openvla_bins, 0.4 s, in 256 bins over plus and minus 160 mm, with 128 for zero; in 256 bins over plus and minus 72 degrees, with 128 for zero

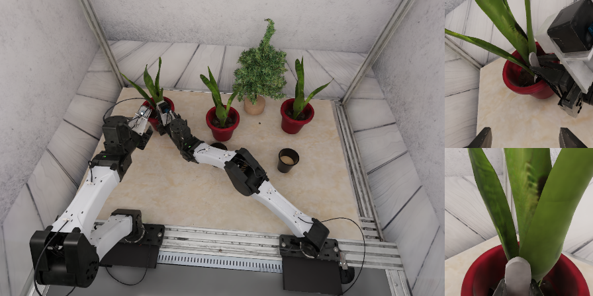R -258 -150 967, -58 -71 40, 81 -49 32, 18. L -291 -83 830, 3 -53 85, 85 46 26, 55. Camera 881, 1 -55 -84

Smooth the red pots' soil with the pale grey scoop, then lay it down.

140 121 132 128 128 128 11 128 128 128 128 128 128 145
